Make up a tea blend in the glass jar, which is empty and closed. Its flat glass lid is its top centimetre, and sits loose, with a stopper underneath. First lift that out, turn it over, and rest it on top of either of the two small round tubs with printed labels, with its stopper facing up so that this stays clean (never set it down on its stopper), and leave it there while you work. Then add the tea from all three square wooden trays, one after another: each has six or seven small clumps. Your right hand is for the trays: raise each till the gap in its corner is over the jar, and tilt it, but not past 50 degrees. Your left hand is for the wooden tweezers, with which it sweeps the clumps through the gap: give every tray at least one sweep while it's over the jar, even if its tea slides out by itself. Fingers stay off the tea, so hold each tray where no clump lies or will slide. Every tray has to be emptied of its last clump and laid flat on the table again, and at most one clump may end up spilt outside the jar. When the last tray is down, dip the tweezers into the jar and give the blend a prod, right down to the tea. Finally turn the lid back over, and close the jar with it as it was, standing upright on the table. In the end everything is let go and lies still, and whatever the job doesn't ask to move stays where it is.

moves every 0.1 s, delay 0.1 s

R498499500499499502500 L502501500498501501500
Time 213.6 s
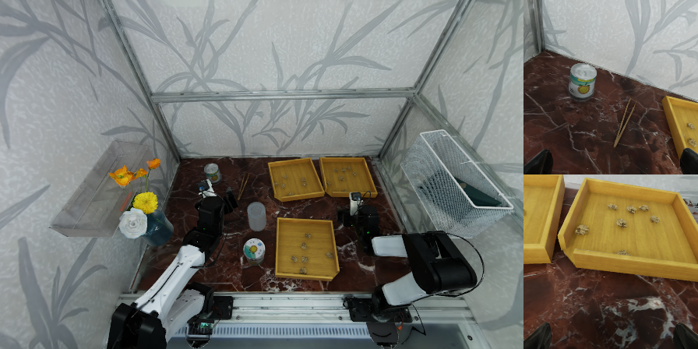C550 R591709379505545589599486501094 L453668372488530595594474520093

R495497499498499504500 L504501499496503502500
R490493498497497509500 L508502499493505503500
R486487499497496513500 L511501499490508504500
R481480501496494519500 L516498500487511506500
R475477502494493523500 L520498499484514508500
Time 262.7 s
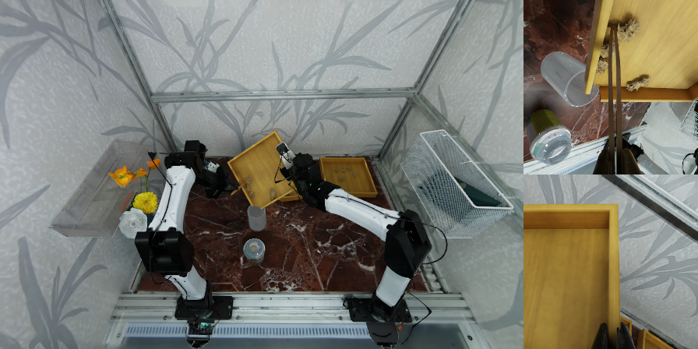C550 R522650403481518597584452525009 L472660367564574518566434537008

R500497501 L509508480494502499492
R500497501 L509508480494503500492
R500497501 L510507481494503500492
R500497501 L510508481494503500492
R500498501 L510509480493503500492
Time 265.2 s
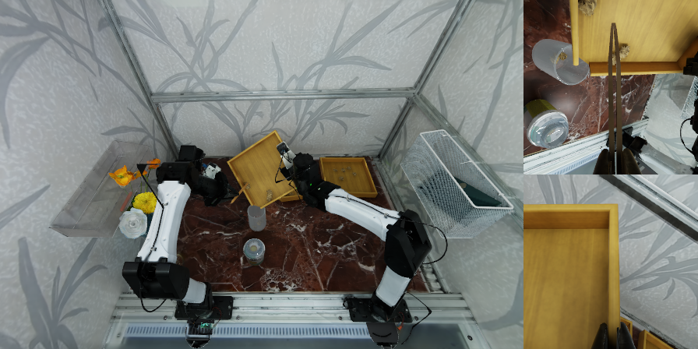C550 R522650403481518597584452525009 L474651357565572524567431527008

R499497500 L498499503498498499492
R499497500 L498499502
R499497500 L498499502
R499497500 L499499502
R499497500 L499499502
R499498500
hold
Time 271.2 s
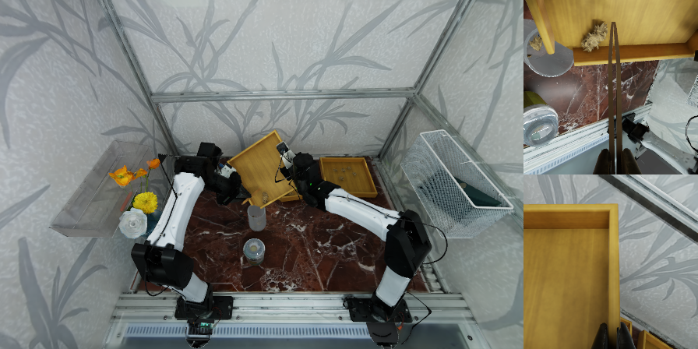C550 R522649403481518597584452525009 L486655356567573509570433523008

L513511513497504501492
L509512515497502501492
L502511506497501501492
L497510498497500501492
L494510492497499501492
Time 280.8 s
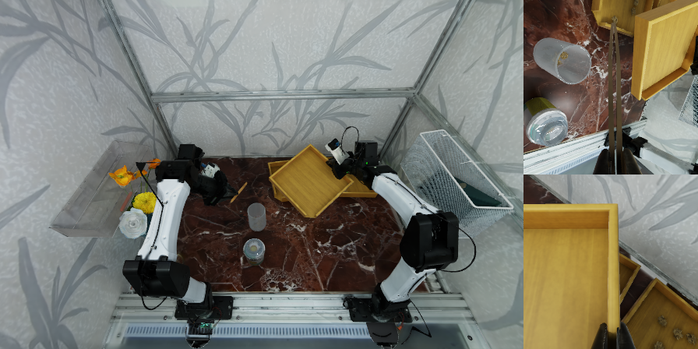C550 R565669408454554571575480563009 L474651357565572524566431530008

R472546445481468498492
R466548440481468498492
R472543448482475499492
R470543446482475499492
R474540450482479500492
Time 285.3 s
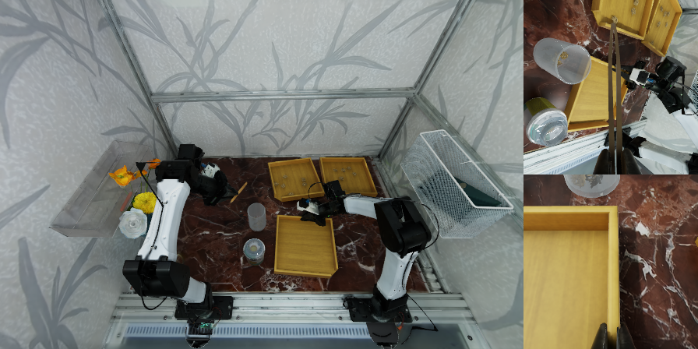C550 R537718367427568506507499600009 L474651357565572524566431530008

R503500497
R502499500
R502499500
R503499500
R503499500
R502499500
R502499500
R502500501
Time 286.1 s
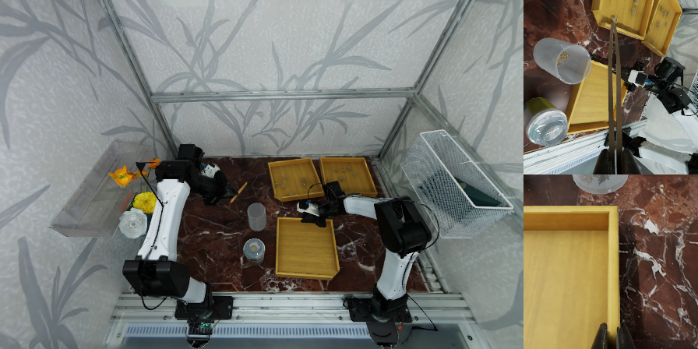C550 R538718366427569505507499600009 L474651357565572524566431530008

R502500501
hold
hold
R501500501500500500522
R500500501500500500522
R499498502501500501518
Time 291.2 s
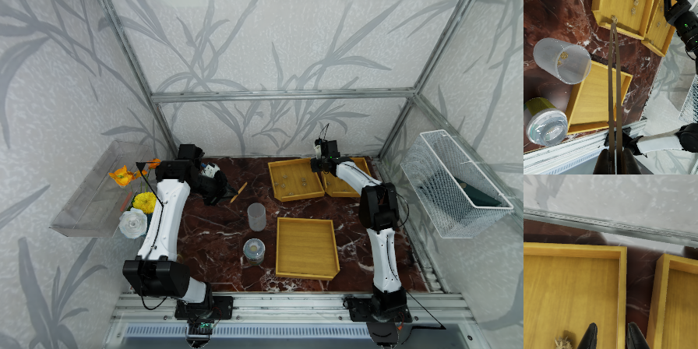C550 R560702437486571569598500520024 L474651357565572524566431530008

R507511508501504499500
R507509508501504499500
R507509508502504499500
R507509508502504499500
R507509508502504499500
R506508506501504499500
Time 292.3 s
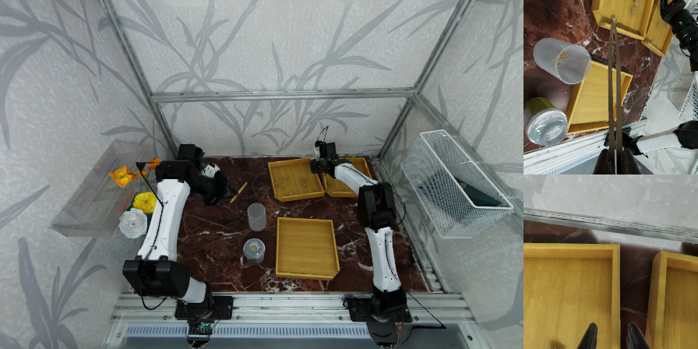C550 R562706439490570570599499516024 L474651357565572524566431530008

R499498500
R500498500
hold
hold
R499498500
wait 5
R500503500
R500508500
R501516501
R501523501
R501527499499500500500
R501532497
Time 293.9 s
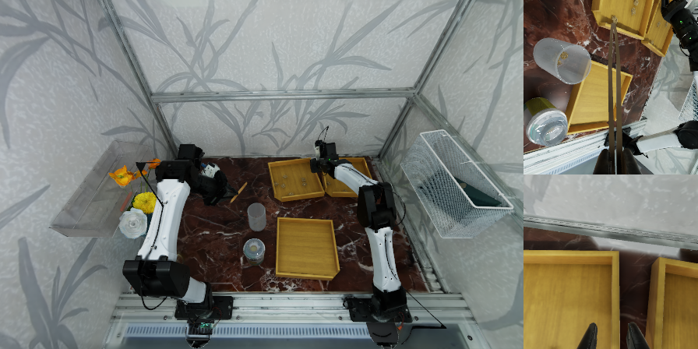C550 R562706440490568572599499515024 L474651357565572524566431530008

R501531496
R501528497
R501525497
R500524497
R500524496
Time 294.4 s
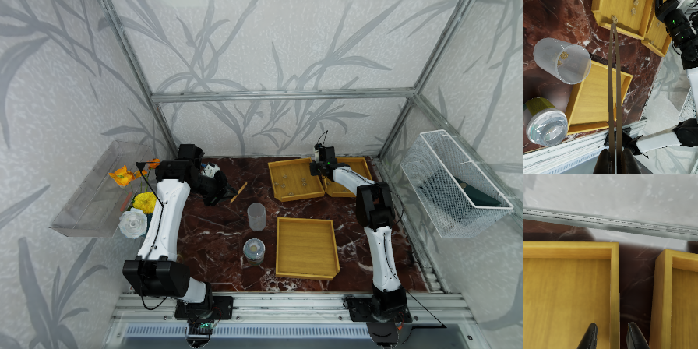C550 R562711440490568572599499515024 L474651357565572524566431530008

R500525496
R500525495
R500523495
R500520495
R500518495
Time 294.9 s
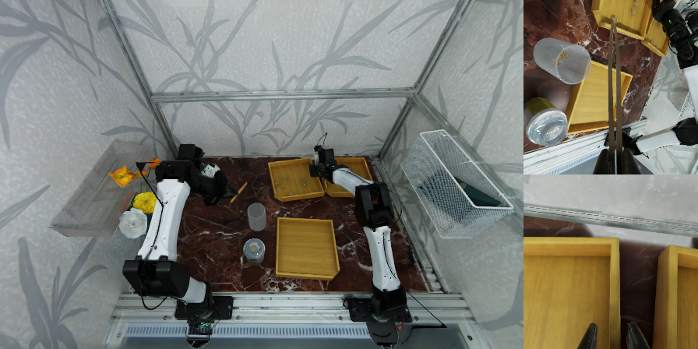C550 R562714441490568573599499515024 L474651357565572524566431530008

R500517495
R500518495
R500518495
R500516495
R500511496
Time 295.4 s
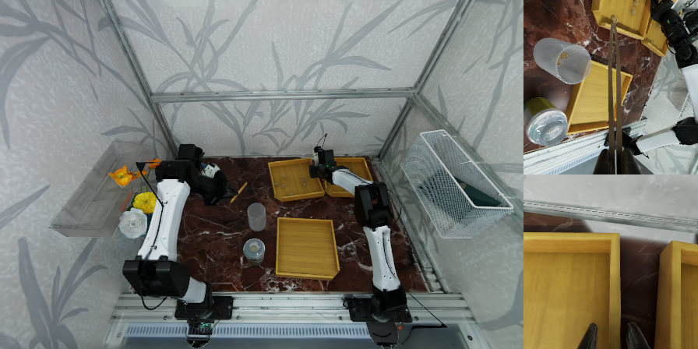C550 R562716440490569572599498515024 L474651357565572524566431530008

R500504498
hold
R500497500
R500498500
R500498500
R500498500
R500498500
R500498500
R500498500
R500498500
R500498500
R500498500501500501476
R500498500501500501476
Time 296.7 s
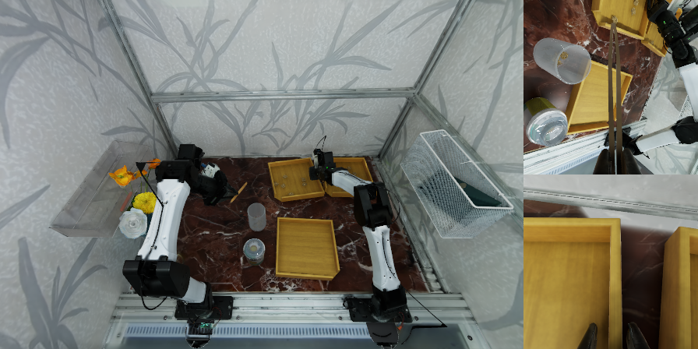C550 R562719439490570571599498515017 L474651357565572524566431530008

R501497501501501500491
R500497500500500500492
R500497500500500500492
R500497500500500500492
R500492501
R500488502
R499477505
R498466507
R498450510
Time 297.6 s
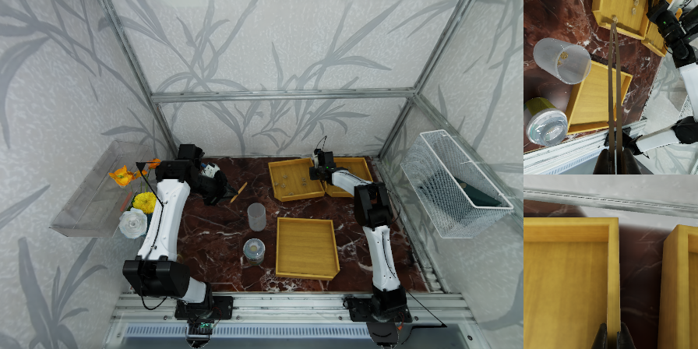C550 R563718439491571570599499514009 L474651357565572524566431530008

R496437514503499500492
R488429510505498500492
R481428504505496499492
R469437490505493497492
R455439479506490496492
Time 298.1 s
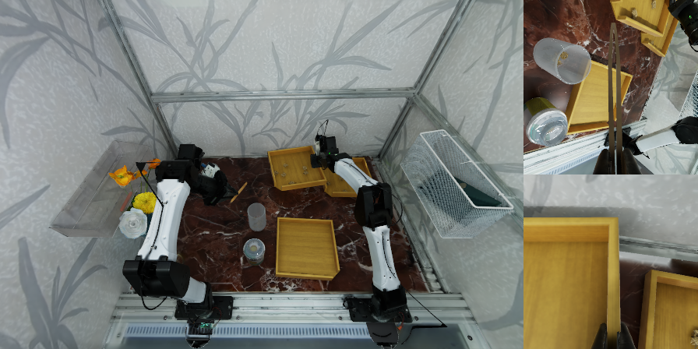C550 R561698443491569572599496516009 L474651357565572524566431530008

R449440474508489496492
R462443481509492498492
R468436484511493499492
R475437487512495500492
R476439485511495499492
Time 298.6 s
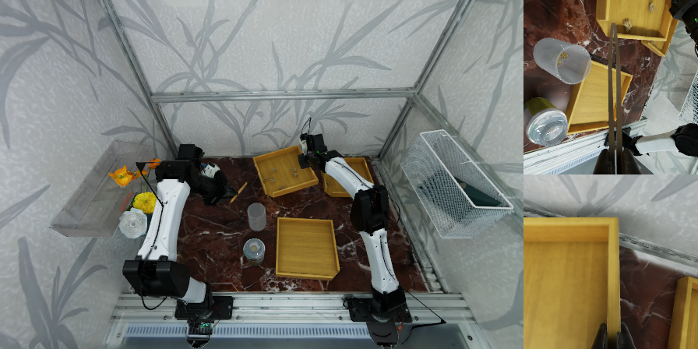C550 R545690435486569571595490528009 L474651357565572524566431530008

R477442485511496500492
R474445485510495501492
R478450488510496501492
R484454491509497502492
R492458495508499502492
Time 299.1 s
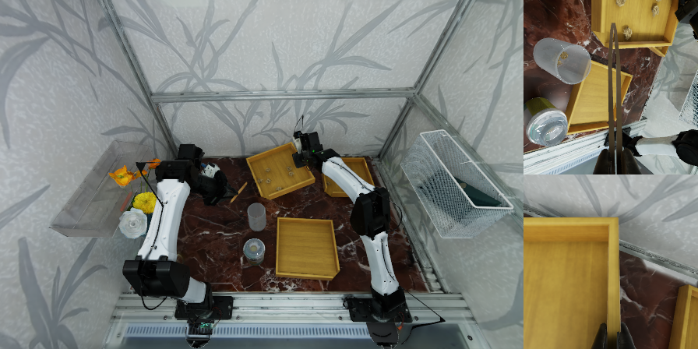C550 R537682430484566573593485533009 L474651357565572524566431530008

R496460497508500503492
R497460498508500503492
R496459499508500504492
R496459498508500504492
R495459498508499504492
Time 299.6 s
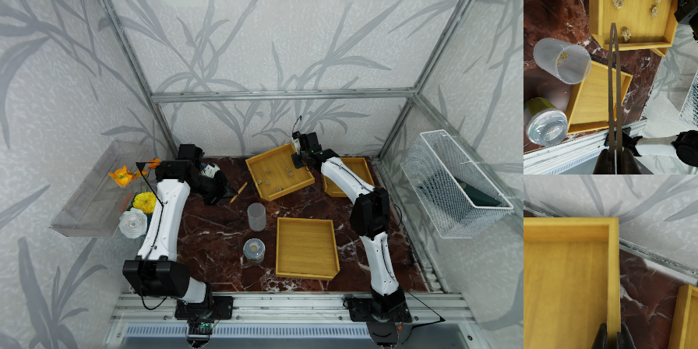C550 R537682430485567573593484534009 L474651357565572524566431530008

R495461499508499504492
R495468500507499504492
R497480502505500503492
R498494503
R499504504
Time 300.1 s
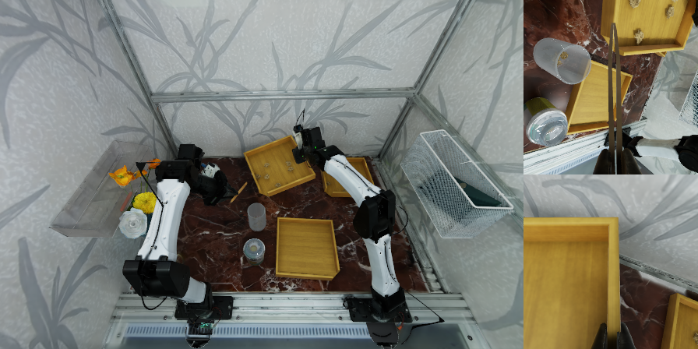C550 R536670429483561578593485533009 L474651357565572524566431530008

R499507504
R499507504
R499507503
R499507503
R499508502
R500508502
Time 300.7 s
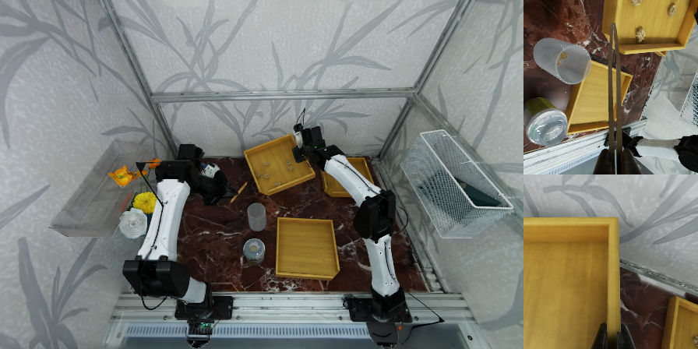C550 R536669429482559578593485533009 L474651357565572524566431530008

R500509501
R500509501
R500509501
R500508501
R500507500
R500503500
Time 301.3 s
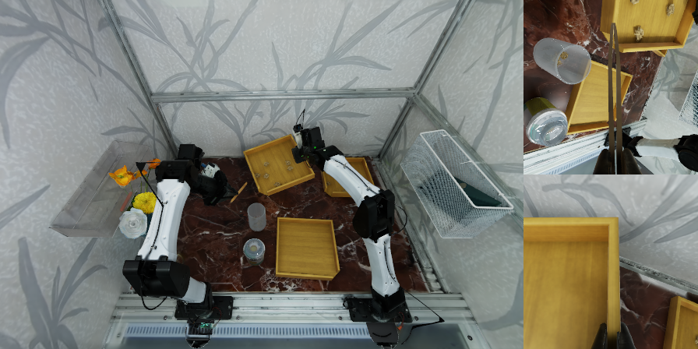C550 R536671430482560578593485533009 L474651357565572524566431530008

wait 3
R498498494501500500492
R496496489502500500492
R491492477504500500492
R487482466507500499492
R486463462512500500492
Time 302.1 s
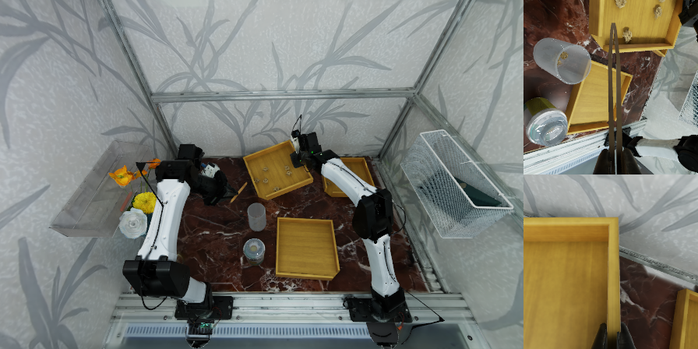C550 R534679426484563576593483533009 L474651357565572524566431530008

R486446467517500502492
R491441476519501502492
R495447482518501500492
R499454486517501498492
R501460487517501496492
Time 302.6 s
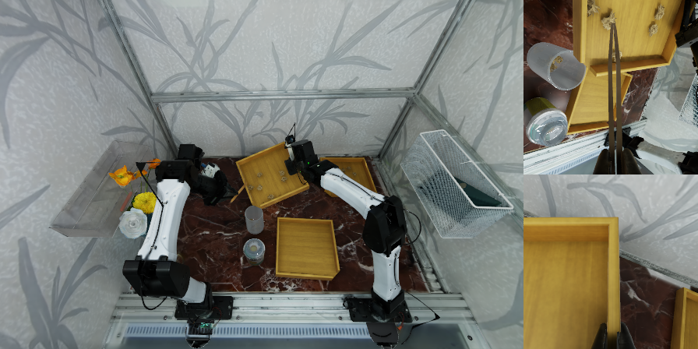C550 R528669415484553583592478532009 L474651357565572524566431530008

R502462487516501495492
R502460487516501495492
R501457488516501496492
R502456487516501496492
R502458486515501496492
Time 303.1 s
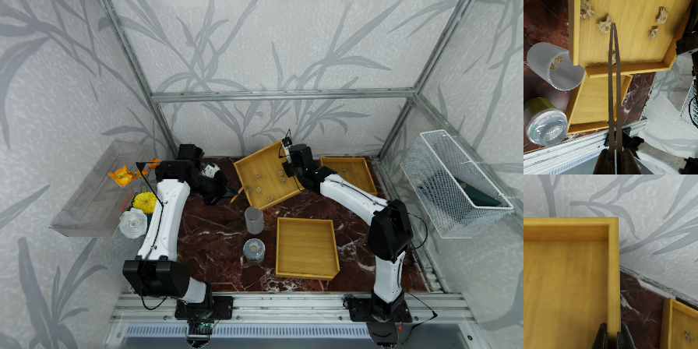C550 R525664412486544589590469529009 L474651357565572524566431530008

R503459485515501496492
R503460485515501496492
R503461485515502496492
R503462484515502496492
R503463483515502496492
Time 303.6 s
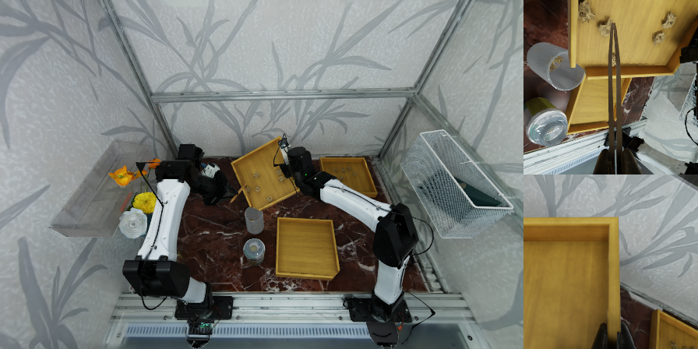C550 R523657408487533593588461526009 L474651357565572524566431530008

R504465483514502496492
R504466484514502496492
R505469486512502497492
R506472488510502497492
R508476491508503498492
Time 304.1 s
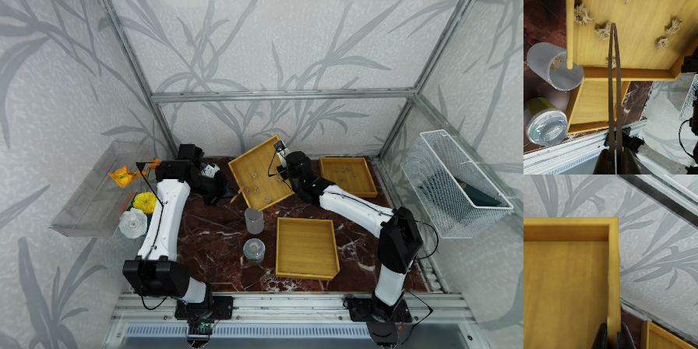C550 R520651404487523596586454522009 L474651357565572524566431530008

R510479492507503499492
R511481493506503500492
R511482494505503500492
R511482494505503500492
R511482494505503500492
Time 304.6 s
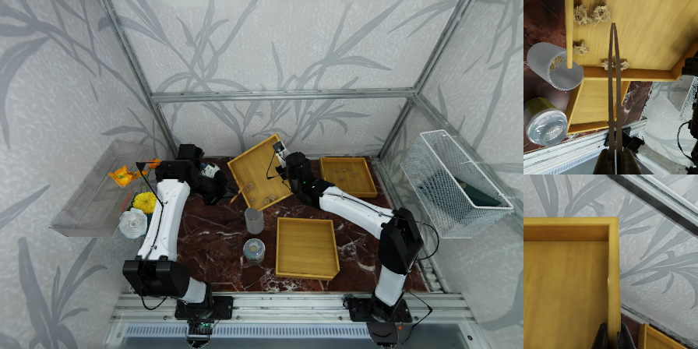C550 R520650403487520597586453521009 L474651357565572524566431530008

R510483495504503500492
R507486497503502500492
R503492499
R499498500
R498502500
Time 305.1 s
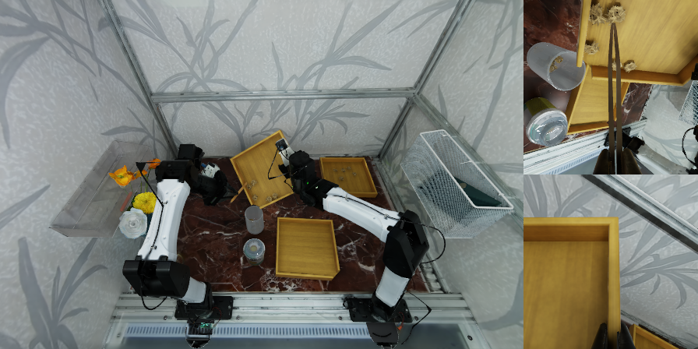C550 R523645402491516598586451516009 L474651357565572524566431530008

R498502500
R498502500
R498502500
R498502500
R498502500
R498502500
R498502500
R499502500
R497500499 L498499499501499500492
R496499497 L496497498
R495498495 L494496498502498500492
R494498493 L493494496503497500492
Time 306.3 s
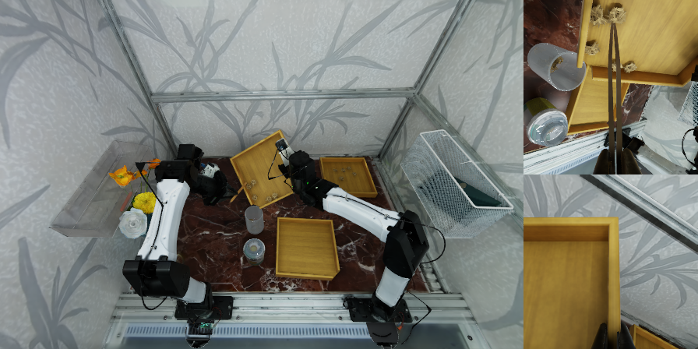C550 R522645402490516598586451516009 L473651357565572524566431530008

R495498494 L494494495503498500492
R497499494 L495493494503498500492
R498499494 L496495494503498500492
R500499496 L497497495
R502499497 L498498496
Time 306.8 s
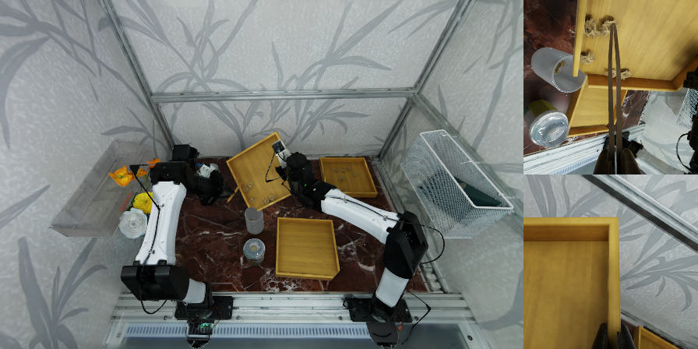C550 R519645400488516598586452518009 L471649357564572528565430530008

R504499499 L499498498
R505499499 L500499498
R505499499 L500499498
R504499499 L500499498
R504499499 L500499498
R503498499
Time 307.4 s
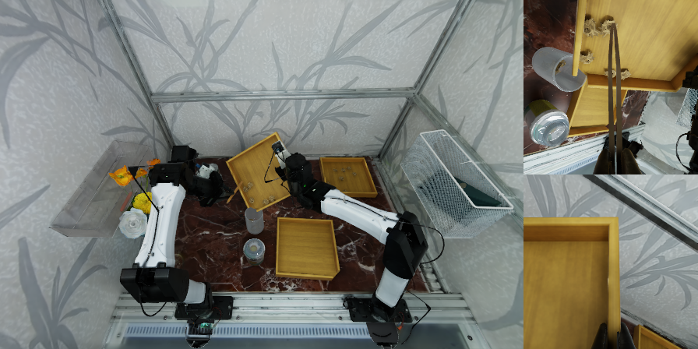C550 R519645399489517598586452518009 L471649356564571529565430530008

R502497499
R501497499
R500496499
R499497499
R499498500
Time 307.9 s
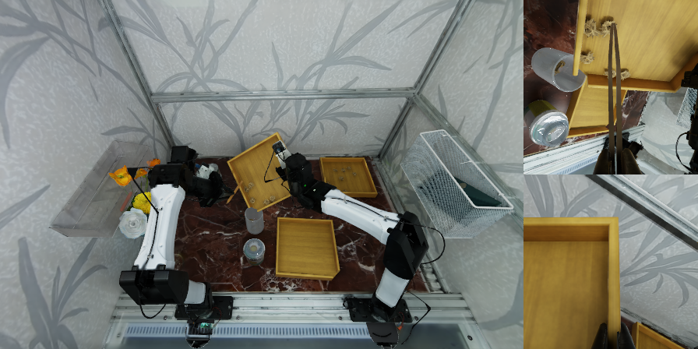C550 R520645399490517598586451517009 L471649356564571530565430530008

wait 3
L499504506498500500492
L498508511496500500492
L498514519493500500492
L498518525492500500492
L500516525493501500492
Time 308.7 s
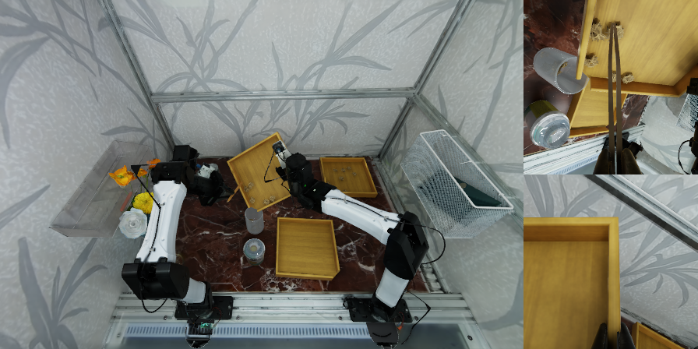C550 R520645399490517598586451517009 L470652359564572526565431533008

L501513521495501500492
L503508510497502500492
L506507500497503500492
L508506492497503500492
L509509488496504500492
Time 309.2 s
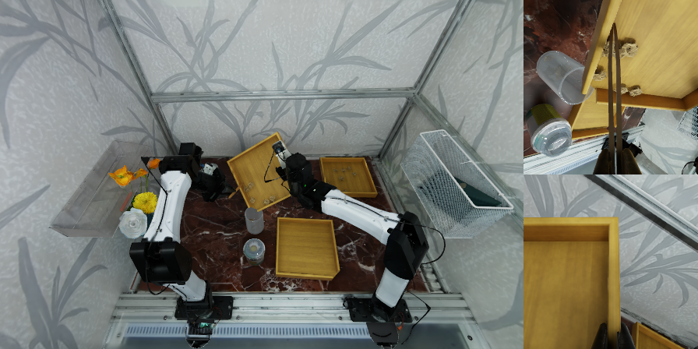C550 R520645399490517598586451517009 L470657364564574521564434538008

L510510484496504500492
L510508482496504500492
R499497501 L510508480496504500492
R499498501 L510507481496504500492
R499498500 L510508481495504500492
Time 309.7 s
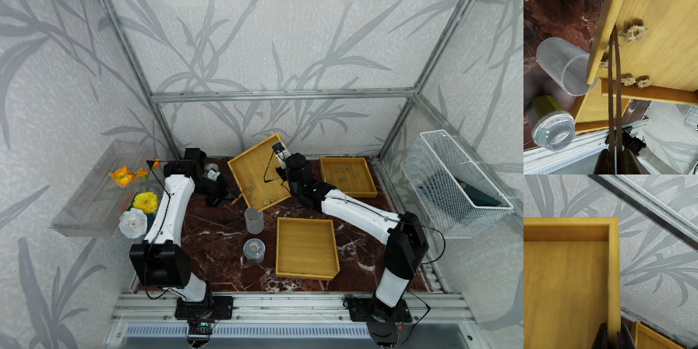C550 R520645399490517598585451517009 L473661359565575516566435538008

L510508481495504500492
L509508481495504500492
L509509480495505500492
L509509481494505500492
L509510480494505500492
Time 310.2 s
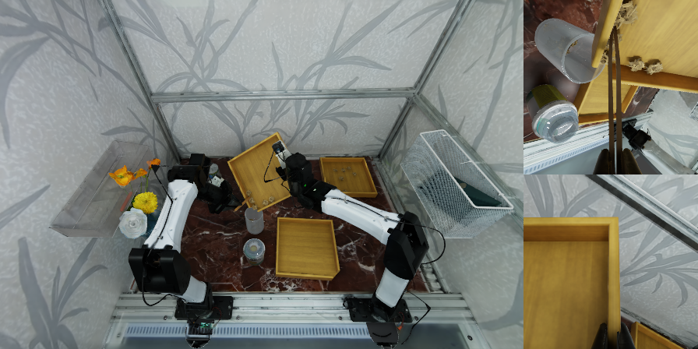C550 R520645399490517598585451517009 L476664353565575510567437538008

L508510480494504500492
L507511478493504500492
L505507476494503500492
L502504475496502500492
L498495469501501500492
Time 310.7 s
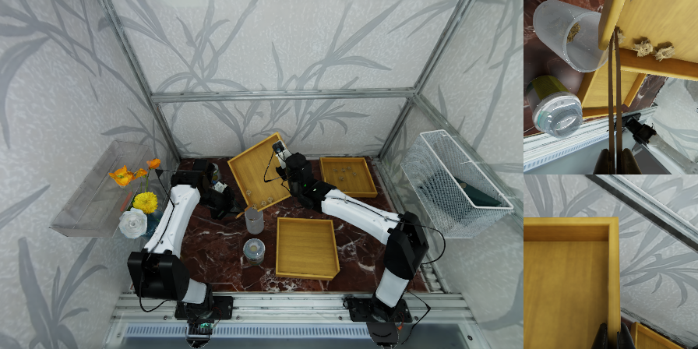C550 R520645399490517598586451517009 L478667348565575506568437537008

L494486463506499500492
R501503500 L492476480509497500492
R501505500499499497492 L491470500510496500492
R501505500498499496492 L490472521508495500492
R501505500498500496492 L490473531507495500492
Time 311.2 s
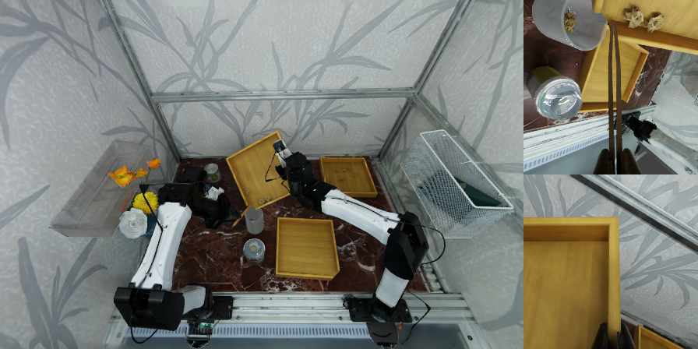C550 R520643399490515598587454516009 L476659341566573517567433531008

R502505500499500496492 L492477528505496500492
R502505500499500497492 L493480525505497500492
R501505500498500497492 L495485518503498500492
R501505500 L496488514502499500492
R502504500 L498492509
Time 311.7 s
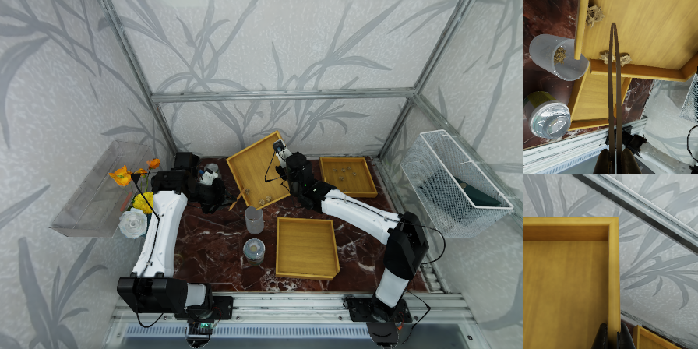C550 R520644399490515598586453516009 L473651351565571526565430529008

R501502500 L499496505
L500498502
hold
hold
hold
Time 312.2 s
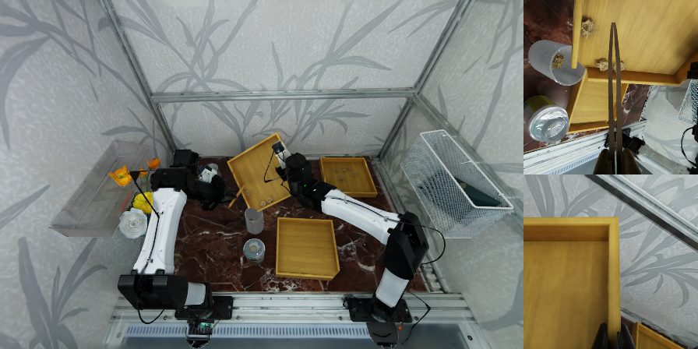C550 R520645399490517598586451517009 L473650353565571527565430528008

hold
hold
hold
hold
hold
